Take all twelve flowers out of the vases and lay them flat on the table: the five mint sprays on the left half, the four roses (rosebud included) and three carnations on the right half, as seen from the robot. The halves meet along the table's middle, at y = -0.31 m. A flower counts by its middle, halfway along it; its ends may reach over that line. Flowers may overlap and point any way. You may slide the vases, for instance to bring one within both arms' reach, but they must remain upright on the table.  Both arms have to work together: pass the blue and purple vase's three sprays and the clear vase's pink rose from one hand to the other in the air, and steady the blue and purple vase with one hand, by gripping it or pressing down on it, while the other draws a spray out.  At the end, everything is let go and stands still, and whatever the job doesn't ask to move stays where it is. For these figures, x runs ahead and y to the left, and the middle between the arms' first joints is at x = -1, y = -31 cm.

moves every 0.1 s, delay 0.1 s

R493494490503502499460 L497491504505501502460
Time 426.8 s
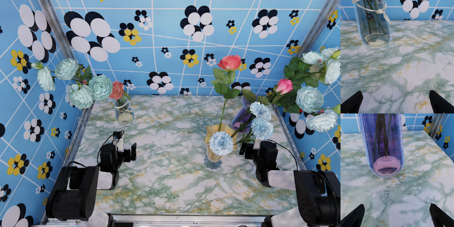C550 R600702374515546588599498485093 L446703375516541590599494486093

R486487480505503497460 L495481508510502503460
R477476465511506496460 L491465514518504506460
R472462457517508495481 L488452518525506509480
R475461452520510495489 L488442520530508511489
R482463452521513495500 L489436521532509512500
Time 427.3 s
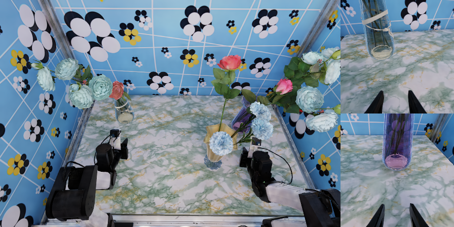C550 R589698362515538591599494486035 L442695378515529594599500484034

R486468455519514495500 L491430521534510513500
R486470458517514495500 L492427520535510514500
R484471460516512495500 L493429516535509515500
R482473460514511494500 L494432513534509515500
R480475459513508495500 L496437512531508514500
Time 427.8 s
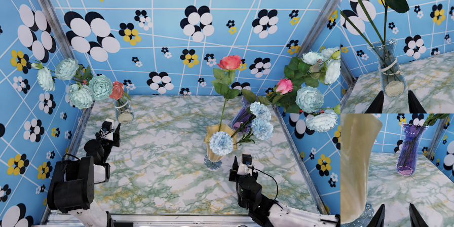C550 R572687345516517597598489486035 L437674386522495598596520480034

R478474460513505495500 L498442511529507513500
R481471467511502498500 L504454514521505510500
R483468474510500501500 L508466516515504507500
R490464481509499505500 L508481512508502504500
R491463485507497507500 L505492507504501503500
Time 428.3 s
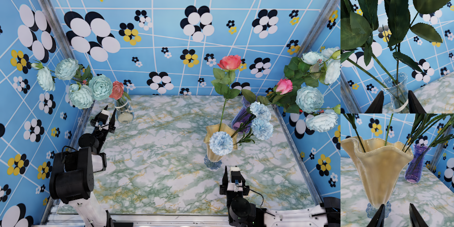C550 R559679332509502600598484491035 L436655392529470591592536482034

R501464491508497510500 L504500503
R508463496509497515500 L502501503
R516465504510498520500 L501501503
R520466508512498523500 L501501503
R519467511511498525500 L501501502
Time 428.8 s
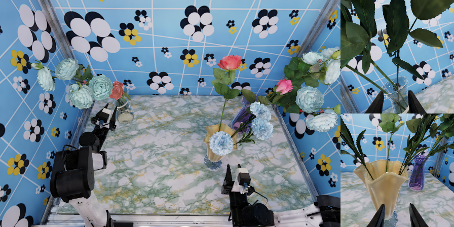C550 R560667330507493600600500493035 L437654393530469590591538482034

R512470510511497524500 L502499501
R504476508508496520500 L501499501
R498481508507495515500
R494487506504495509500
R492492504503496504500
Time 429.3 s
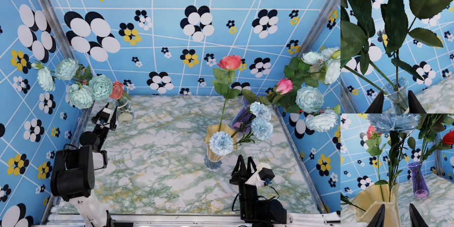C550 R567658333512485598595529493035 L437654393531469590591538482034

R492494502502496502500
R493494502501497501500
R495493501501497501500
R494494502
R496495501
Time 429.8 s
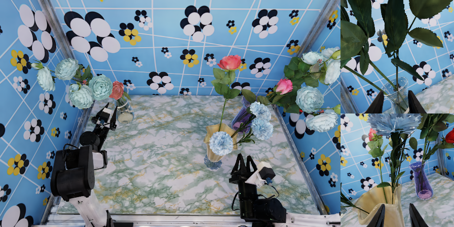C550 R566657333510484598595532495035 L437654393531469590591538482034

R497498501
hold
hold
hold
hold
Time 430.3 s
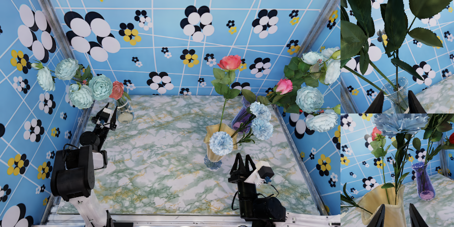C550 R565656334508484598595530497035 L437654393531469590591539482034

hold
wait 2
R502498509501501501500 L503497508
R502495517 L505494517
R501494525 L508492526499500499500
R496495528500497501500 L508493531497499499500
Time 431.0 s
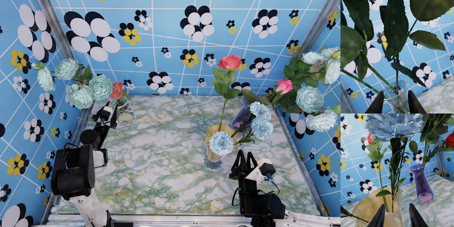C550 R567654337513482598594532494035 L438652396532467589590539482034

R493498529499495500500 L507496532496498499500
R491501529499495499500 L505498532495497499500
R491502525499494499500 L504501528495497499500
R491503521499495498500 L502502524495497499500
R492502514499495499500 L500504517496497499500
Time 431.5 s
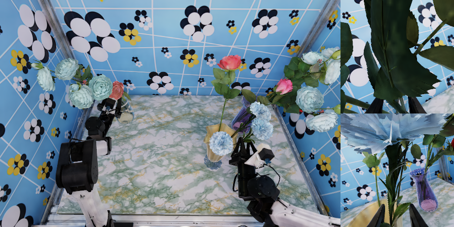C550 R568652348513482597594533493035 L442648406533467589590539481034

R494498508500496501500 L500504513497498499500
R495499505500497501466 L499504508497498499466
R497501503500498500466 L499503506497498499466
R498502501500499500486 L499502504498498499486
R500504501 L499502504
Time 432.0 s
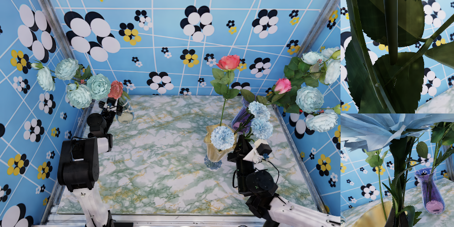C550 R567651351509482598594534498003 L443648409532469589590539481002

R501504501 L499502504
R501504501 L499501504
R502496499 L501499501498495499499
R503489498 L502497497499492498499
R506470498 L506489496499485497499
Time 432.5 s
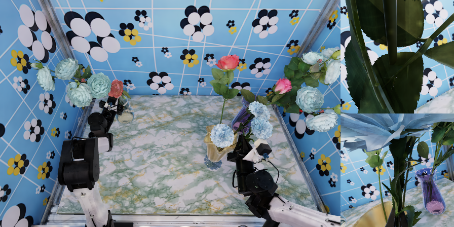C550 R566651351509482598594534498002 L443648410530469590591538483001

R508453498 L508482495499480496499
R511440494500501499499 L509472496499476496499
R511440491500501497499 L507466497499473496499
R511447491496502495499 L504459501498471497499
R511452493492503494499 L503452503499470497499
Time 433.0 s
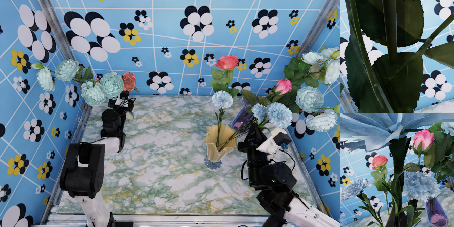C550 R571627348512477597592539498002 L450643411508471595594535503001

R512452493491502494499 L504444505497471497499
R515451491491502494499 L503438506495471498500
R513454491493502495499 L500433505493474498500
R510456492494501495499 L498434504492477498500
R506466495495500496499 L497442501492484499500
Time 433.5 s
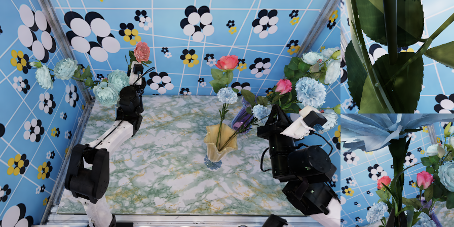C550 R577600344513478597593538496002 L458616415478471593590531531001

R502476499495500495499 L499450500491489500500
R499493501495500496499 L501460500491494502500
R498501501496500497499 L504462500491497503500
R498505500497500498499 L506470499493499503500
R499502500 L506476499494500503500
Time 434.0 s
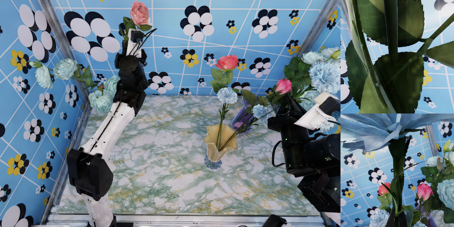C550 R578591343513481597594535494002 L458589413466473590587528541001

L505492501494501503500
R502499499 L504503504494501503500
R501498498 L504509505495501503500
R502498498 L503507504497501502500
R502498498 L502503502
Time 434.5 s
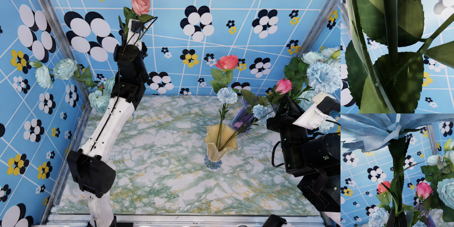C550 R578592343513482597594534493002 L459584413466477591586532540001

R501499499 L502500501
L502499501
L502499501
L502499500
L502499501
hold
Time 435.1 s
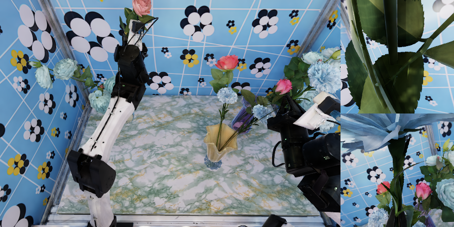C550 R578592343514482597594534493002 L459585413466477591586533540001

hold
hold
hold
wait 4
R511499492499500502499
R523499485497501504499
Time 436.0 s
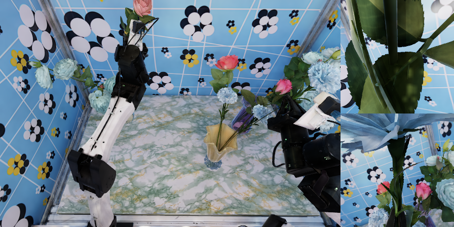C550 R578592343514482597594534493002 L459585413467477592586533539001

R536505476495502507499
R545509469493504509499
R545527469490505511499
R540543472486505512499
R531565479481505512499
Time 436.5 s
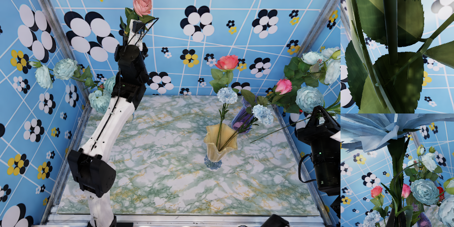C550 R595591330522485596588547487002 L459585413467477592586533539001

R525578481478505513499
R518586483477505515499
R513588485476505517499
R506587492476504519499
R504585496476505520499
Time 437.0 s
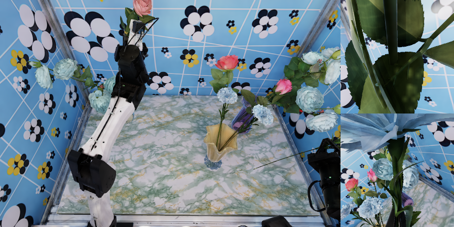C550 R607615320536509593575557465002 L459585413467477592586533539001

R501583500476505520499
R498580503477503520499
R498577504478503520499
R500575504479505520499
R499573505479504521499
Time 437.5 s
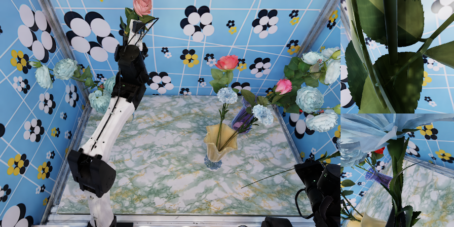C550 R611643320540542582556559442002 L459585413467477592586533539001

R498572506479504521499
R500572505479505521499
R500571502479505521499
R501570499480505521499
R501569497480506521499
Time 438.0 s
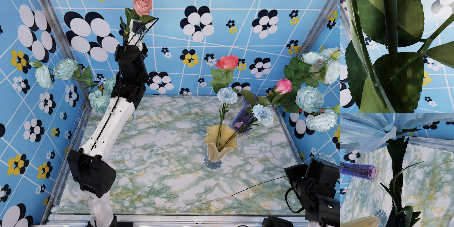C550 R612669322532570564536553424002 L459585413467477592586533539001

R500571495481505521499
R499571495482505520499
R500569495486505517499
R500566497489504515499
R501556499495503509499
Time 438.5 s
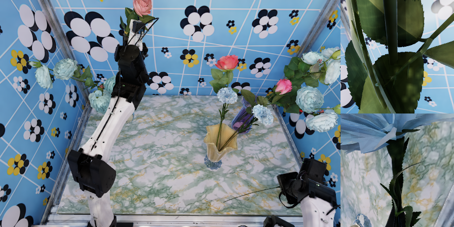C550 R613697319515591539517537409002 L459585413467477592586533539001

R501548502500501504499
R501534504
R503523505504500499499
R504512505503500499525
R502508502501500500525
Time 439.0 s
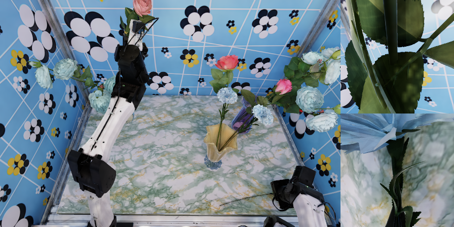C550 R613713318511593536513535407005 L459585413467477592586533539001

R501506499500500501518
R499507497
R499508495
R498508494497500502500
R498507494
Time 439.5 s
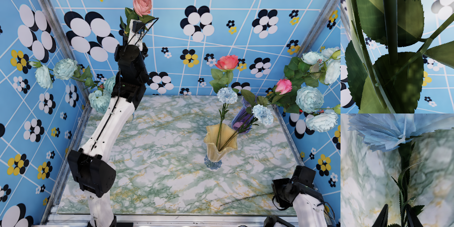C550 R614714320512592538513537408025 L459585413467477592586533539001

R498504496
R499502497
R499502498
R499501498
R499501498
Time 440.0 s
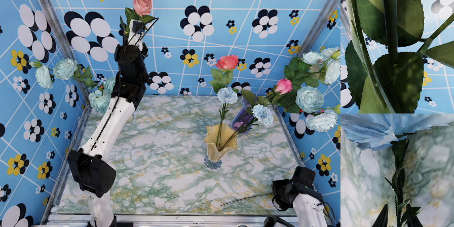C550 R613715319511592537513535407025 L459585413467477592586533539001

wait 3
R498488495 L506497493501505498500
R497475492 L513494486502509497500
R494454489502497499511 L522491475503517494500
R492438490504495499511 L529486464505523491500
R482437493506486499506 L530482457506527488500
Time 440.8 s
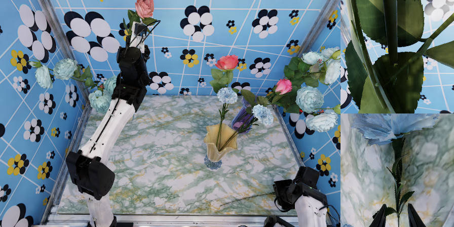C550 R613707317511592538513536408033 L463586411474478594589532532001

R472443495507478500500 L530482455507529487500
R464452499508471501500 L530489458505530487500
R461455503510467501500 L532497461504531487500
R460456508513464500500 L533500462503531487500
R460455510515464499500 L534500461503532487500
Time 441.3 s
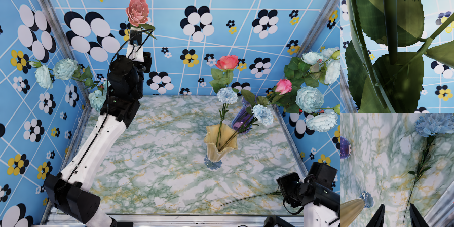C550 R605686317502586551537547420036 L472581395501474597598517504000

R460455511517463499500 L532497458504532486500
R460454511518463499500 L531494455504532486500
R461454510519464499500 L530494453504532486500
R461454510519464499500 L530493452504532486500
R461454509519463499500 L529495452503532486500
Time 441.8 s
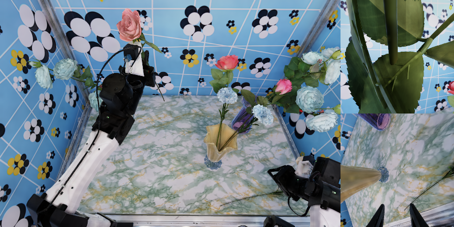C550 R592671321479576562566557452036 L483582382530470590595503469000

R461454508519463499500 L529496451503532487500
R462454507520463499500 L528497450502532487500
R462455506520464500500 L526497449502532488500
R463455504521464500500 L525497448502532488500
R463455503521464501500 L524498448502532488500
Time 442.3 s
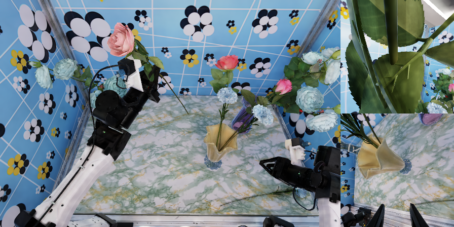C550 R580656325454564561579561495036 L492583366555462574578490438000

R463455502522464501500 L524501447501532489500
R463455501522464502500 L523504448501532490500
R463456500523465502500 L522510449501531492500
R464457499523465503500 L522515451502531494500
R464458497523465503500 L524527453503531496500
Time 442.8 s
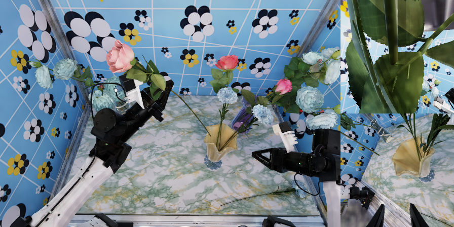C550 R568642327431553549572556541036 L501586349573455551548483414000

R464458497523465504500 L525536455504531498500
R463460496523466504500 L524541459504528500500
R463462495522466505500 L521539462505526500500
R462463493523467506500 L516531468505521500500
R462463493523467506500 L511525473504517500500
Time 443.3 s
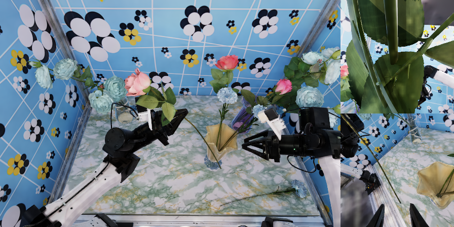C550 R556630330414543527546542578036 L512601337586454523517484403000

R459468492522468507500 L505513480504511500500
R458471492521469507500 L501506485503506499500
R456479491518474507500 L499504491501504500500
R457484492515479506500 L500506494
R465490494510487506500 L500507497498502501500
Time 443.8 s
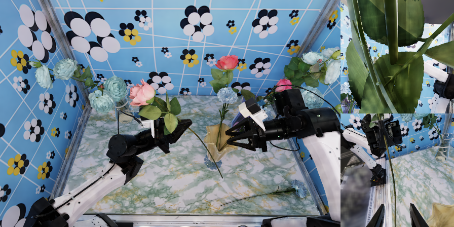C550 R540623329407537502511522597036 L513604331587452511507489401000

R473493498507494505500 L500507498
R485496502503498504500 L500506499
R492494501502500503500 L500503498
R496490499503500502500 L499500498
R497491497 L499499498
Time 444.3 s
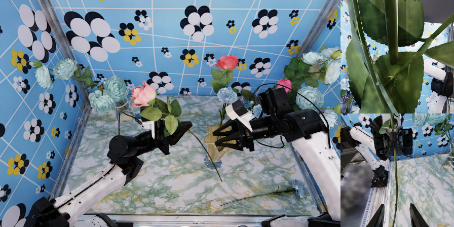C550 R532623329406534496502517599036 L514606331588453511505487401000

R497492496 L499499498
R497492496
R498492496
R499493497
R500494498
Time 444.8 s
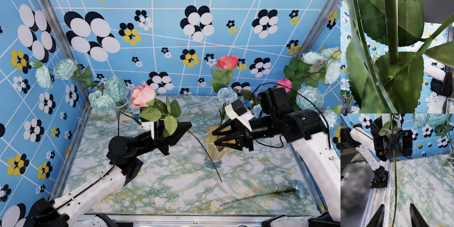C550 R531622329406534496502516599036 L513606331588453511505487401000

R500497499
hold
hold
hold
R493504500
R485507500501499501500
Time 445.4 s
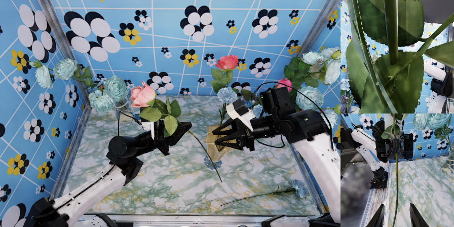C550 R531620328406533496501515599036 L513606331588453511505487401000

R479510500
R476512503501499501500
R476511506
R476511508
R479510508
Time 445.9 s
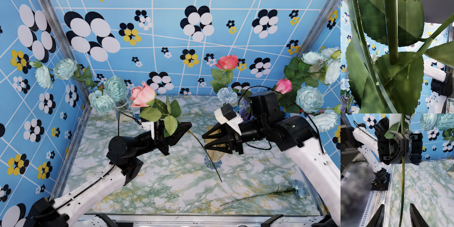C550 R523624326406532492497514599036 L513606331588453511505487401000

R482507507501503500500
R488506507501503500500
R492506507
R496506506
R498506505
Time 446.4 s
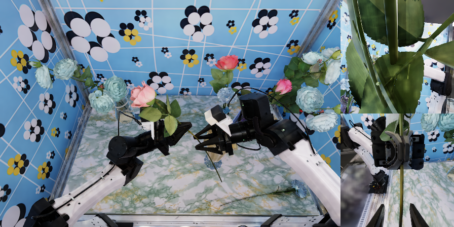C550 R517625327405532494497512599036 L513606331588453511505487401000

R498506504
R499507503
R499507503
R499506502
R500502502
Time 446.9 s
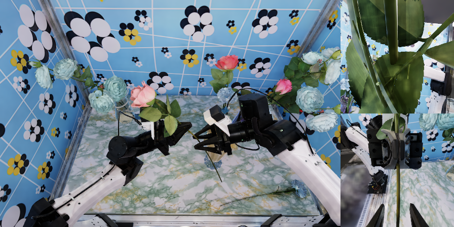C550 R517626327405532495499513599036 L513606331588453511505487401000

hold
hold
R500500500500500500464
R500500500500500500464
R500500500500500500485
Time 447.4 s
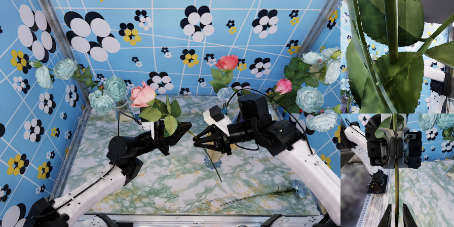C550 R517626328405532495499513599010 L513606331588453511505487401000

hold
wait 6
L500500500500500500534
L500500500500500500534
L500500500500500500523
hold
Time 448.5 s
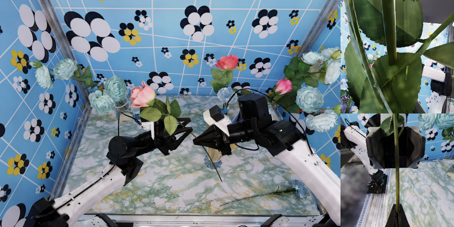C550 R517626328405532495499513599003 L513606331588453511505487401033

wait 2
L493504499
L486508498
L474514496
L465516495
L460519495502500500500
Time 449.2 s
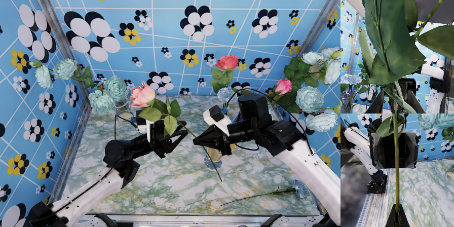C550 R517626328406532495499513599003 L509610330588454512506486401034

L459521494503500501500
R509510498502501497498 L461528506505496506500
R518520497504503494498 L463534517506491510500
R533536494508506489498 L463542529508486514500
R545546493511508485498 L463550537507484517500
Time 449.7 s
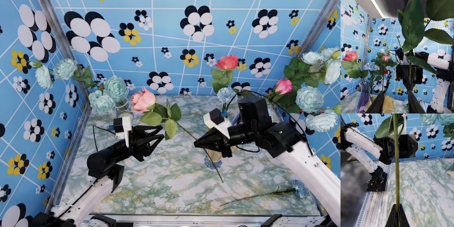C550 R519630327406535496500511599003 L492620335588457521518489402034

R553553492513509481498 L460554542508482519500
R556556491514509479498 L457554541509482520500
R557559491514508477498 L454551540510482521500
R558561490513508476498 L452550539511483521500
R559560489513507476498 L449544541511484520500
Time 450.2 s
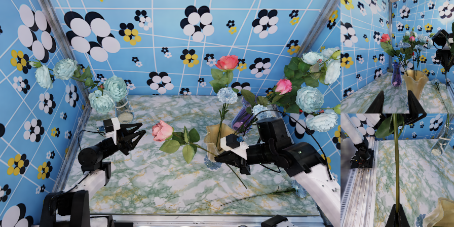C550 R538649323416553515514494599003 L473640353587475543544500410034

R559559488512507475498 L446538543511485519500
R558558487512506474498 L442525546512486518500
R557556485511505474498 L440516548512487517500
R555556485510505474498 L438513550510487515500
R554555484509505474498 L437514551508488514500
